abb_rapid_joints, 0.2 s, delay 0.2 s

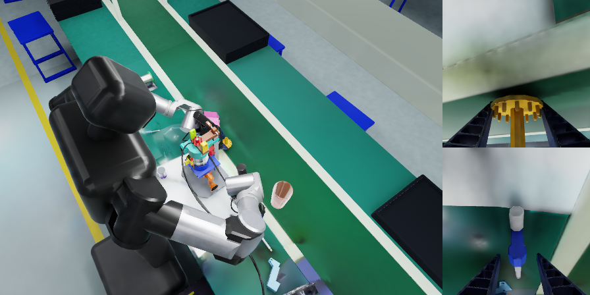R joints -59 -54 80 -93 -55 76 -122, 341 -310 41, 2 -25 -97, 100 8 0, 44. L joints -42 35 -57 -74 33 39 -120, 483 113 11, 46 -22 -86, 43 90 0, 56. Camera 26 -536 1228, 29 45 -84, 83 -55 0
T_ROB_R: MoveAbsJ [-58.8,-54.4,79.8,-93.1,-54.5,75.9,-122.4], vmax, fine, tool0;
T_ROB_R: g_MoveTo 44.0;
T_ROB_L: MoveAbsJ [-42.1,35.0,-56.5,-73.9,33.2,39.0,-119.8], vmax, fine, tool0;
T_ROB_L: g_MoveTo 55.8;

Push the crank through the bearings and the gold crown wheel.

T_ROB_R: MoveAbsJ [-58.0,-53.8,80.3,-92.4,-53.2,75.1,-121.7], vmax, fine, tool0;
T_ROB_R: g_MoveTo 3.5;
T_ROB_L: g_MoveTo 41.0;
